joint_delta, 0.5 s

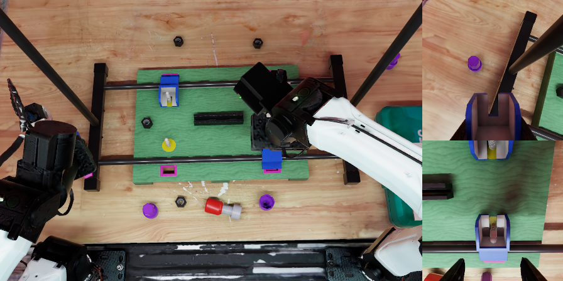R joints 44 93 71 -60 6 43, 246 -104 103, 17 1 -99, -1 -100 -1, 57. L joints -17 45 36 -48 -20 -34, 220 297 134, 60 17 -78, 37 -92 9, 42. Camera -7 3 846, 32 3 -95, -1 -100 -3

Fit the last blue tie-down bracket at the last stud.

R500500500500500500499 L032585427756113356487
